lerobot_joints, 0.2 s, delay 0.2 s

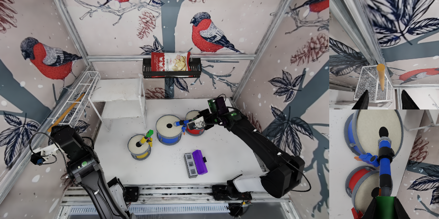R joints 24 79 75 -45 -11 -92, 331 -129 249, 49 44 -75, 69 32 64, 23. L joints 39 38 54 -23 -17 -83, 175 507 394, 54 83 -12, 20 1 98, 43. Camera -124 59 879, 65 -1 -76, -1 -100 0
{"right_j1.pos": 23.5, "right_j2.pos": 78.8, "right_j3.pos": 75.2, "right_j4.pos": -45.3, "right_j5.pos": -11.0, "right_j6.pos": -91.6, "right_grip.pos": 25, "left_j1.pos": 38.8, "left_j2.pos": 38.0, "left_j3.pos": 54.3, "left_j4.pos": -22.6, "left_j5.pos": -17.4, "left_j6.pos": -83.3, "left_grip.pos": 45}

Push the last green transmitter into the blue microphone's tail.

{"right_j1.pos": 23.8, "right_j2.pos": 79.0, "right_j3.pos": 75.3, "right_j4.pos": -45.1, "right_j5.pos": -9.2, "right_j6.pos": -91.4, "right_grip.pos": 0, "left_j1.pos": 38.8, "left_j2.pos": 38.0, "left_j3.pos": 54.3, "left_j4.pos": -22.6, "left_j5.pos": -17.4, "left_j6.pos": -83.3, "left_grip.pos": 44}
